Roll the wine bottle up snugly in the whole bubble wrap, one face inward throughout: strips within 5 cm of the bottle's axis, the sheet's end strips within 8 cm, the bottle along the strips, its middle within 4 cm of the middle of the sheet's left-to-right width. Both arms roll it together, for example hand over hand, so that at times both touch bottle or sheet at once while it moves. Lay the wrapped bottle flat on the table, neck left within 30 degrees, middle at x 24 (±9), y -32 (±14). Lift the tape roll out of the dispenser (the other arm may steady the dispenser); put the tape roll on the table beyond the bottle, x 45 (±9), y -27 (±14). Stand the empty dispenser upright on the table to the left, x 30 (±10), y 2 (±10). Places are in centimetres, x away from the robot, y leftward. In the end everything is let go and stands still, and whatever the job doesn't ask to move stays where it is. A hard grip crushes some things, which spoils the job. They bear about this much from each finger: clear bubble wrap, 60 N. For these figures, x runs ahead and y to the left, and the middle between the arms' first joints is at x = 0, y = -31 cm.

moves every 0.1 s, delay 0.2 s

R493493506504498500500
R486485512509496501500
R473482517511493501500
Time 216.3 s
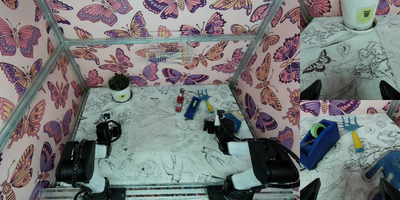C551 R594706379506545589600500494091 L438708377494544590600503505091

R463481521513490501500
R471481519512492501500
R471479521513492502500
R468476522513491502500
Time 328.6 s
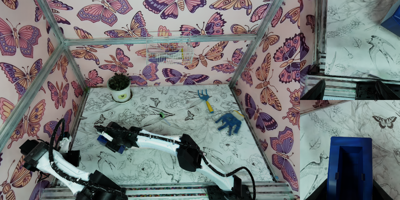C551 R440703345440575529539495592059 L405684313496594533599500511079

R485493495498496508490
R486497495498496506490
R487495495498496506490
R487490494498495507490
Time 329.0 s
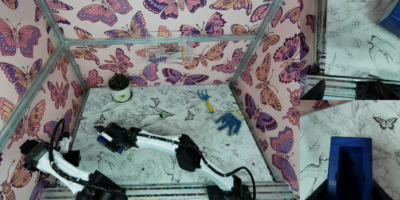C551 R439705345439574529539495592059 L405684313496594533599500511079

R487485495498495508490
R487481495499496508490
R487481494499496508490
R487482494499495508490
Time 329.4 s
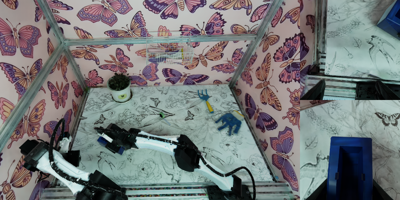C551 R439708345440575529539495592059 L405684313496594533599500511079

R488482495498496508490
R490484495499496507490
R493486497499497505490
R496488498500499503490
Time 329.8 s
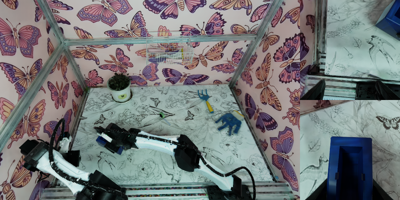C551 R437706344437573527537497593059 L405684313496594533599500511079

R498490500
R499491501
R499492501
R501495500
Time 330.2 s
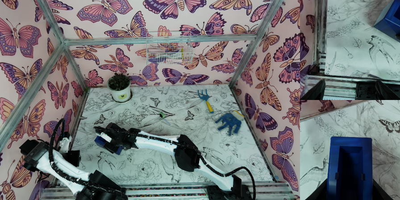C551 R436705344435571525536499593059 L405684313496594533599500511079

R501497500
R502498500
R502498500
R502498499
R502498500
R501498499
R501498499
R501498499
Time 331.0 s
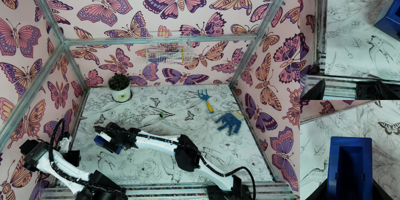C551 R436704344434571526536499593059 L405684313496594533599500511079

R500497500
R500497500
R499505499
R498513498
R497518498
R497522498
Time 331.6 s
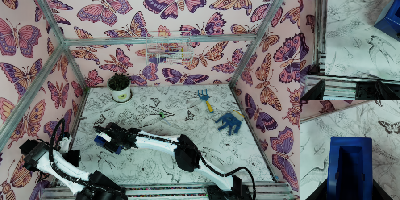C551 R436704344435571525536499593059 L405684313496594533599500511079

R497523498
R496523499
R496525500
R497527500
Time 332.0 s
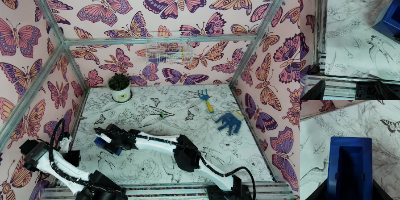C551 R436707343434571525535499594059 L405684313496594533599500511079

R498527500
R500528500
R500527500
R500526500
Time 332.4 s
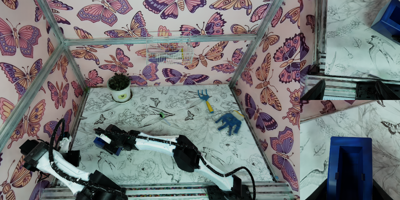C551 R435707343433569526535499594059 L405684313496594533599500511079

R500526500499500498532
R501525500499500497532
R503527498498500496522
R511536495496500490500
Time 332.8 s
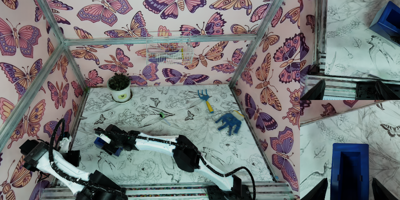C551 R433705344430566527535499594078 L405684313496594533599500511079

R513539494496500489500
R514539494496500488500
R520515492496500489500
R525484491497500491500
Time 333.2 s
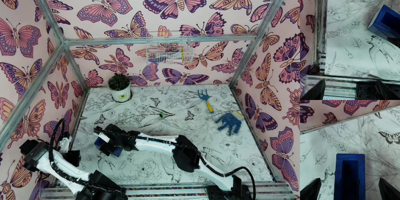C551 R431705344428563528535499594089 L405684313496594533599500511079

R530451491498500496500
R531419492
R520416496502501505500
R528420501502502507500
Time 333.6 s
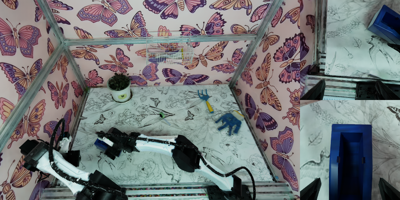C551 R439712341437574524535499594089 L405684313496594533599500511079

R543439502501503503500
R555461503500505500500
R553465508501507502500
R549466513502509504500
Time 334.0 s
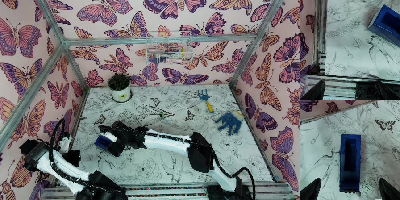C551 R448694338436573525535499594089 L405684313496594533599500511079

R531468512502507506500
R529469512503507507500
R532470512503508507500
R543473512503510506500
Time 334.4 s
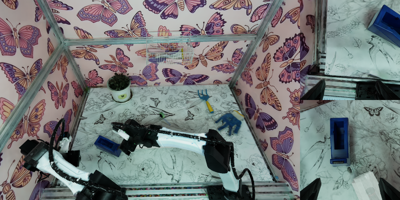C551 R463692340440575528541499591089 L405684313496594533599500511079

R531470512503508506500
R530468513503508507500
R532470512503508507500
R544476511503509505500
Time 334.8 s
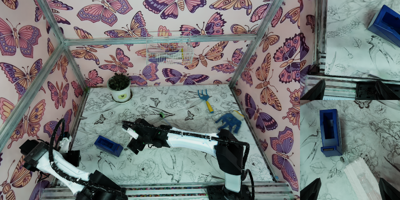C551 R474691342442575532547499588089 L405684313496594533599500511079

R533476510503508505500
R532474511504508506500
R534475511503508506500
R544479510503509505500
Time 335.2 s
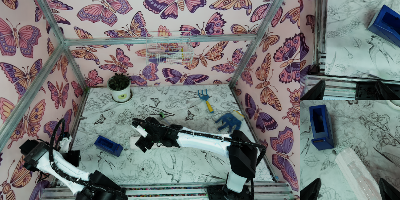C551 R485689344444574536553499585089 L405684313496594533599500511079

R533477511503508505500
R532477510503508505500
R534479509503508504500
R545483509502509503500
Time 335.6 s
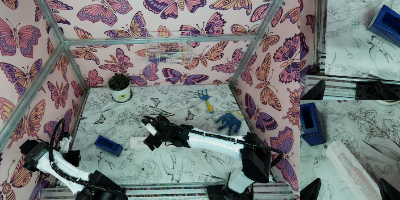C551 R496688346446574541559499580089 L405684313496594533599500511079

R535482508502507503500
R535482507502507503500
R538486506502507503500
R547489505501508502500
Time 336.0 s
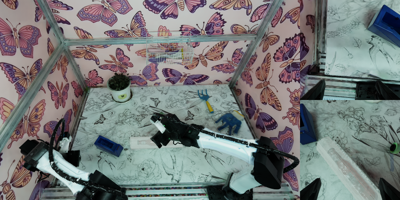C551 R507686349448572546565499576089 L405684313496594533599500511079

R536487505502506502500
R533485503502505502500
R536488502501505502500
R542491502501506501500
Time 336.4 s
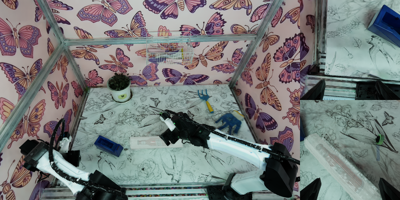C551 R519685351452572550572499570089 L405684313496594533599500511079

R535490502501505501500
R528490500501503501500
R524491499
R524493498500501500500
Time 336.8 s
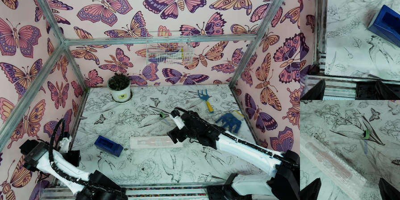C551 R530684353456571555577499563089 L405684313496594533599500511079

R521492498501501501500
R517492496
R515493496501500501500
R513492497
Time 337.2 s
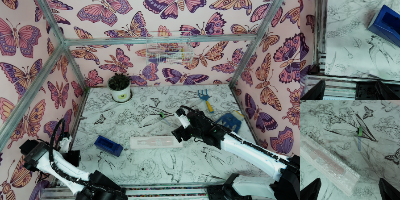C551 R536684354458572556580499560089 L405684313496594533599500511079

R511491497
R512492497501499501500
R512492496501500501500
R509493496
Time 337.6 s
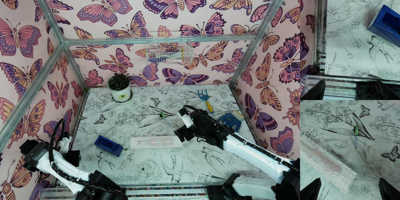C551 R540684355459572556581499559089 L405684313496594533599500511079

R506493495
R504493496
R503493496
R503492496
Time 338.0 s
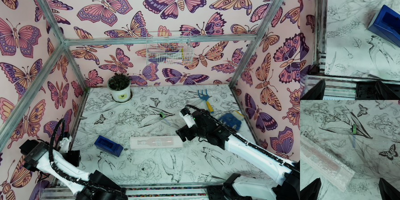C551 R541684355460572557581499558089 L405684313496594533599500511079

R503492496
R503493497
R502496498
hold
hold
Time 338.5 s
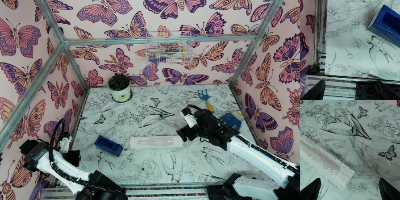C551 R542682354459571557581499559089 L405684313496594533599500511079

hold
hold
hold
hold
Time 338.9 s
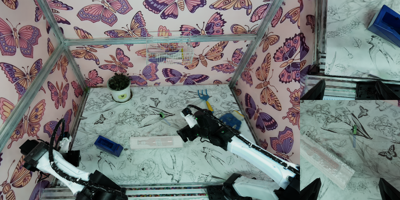C551 R542682354459571557580499559089 L405684313496594533599500511079

hold
hold
hold
hold
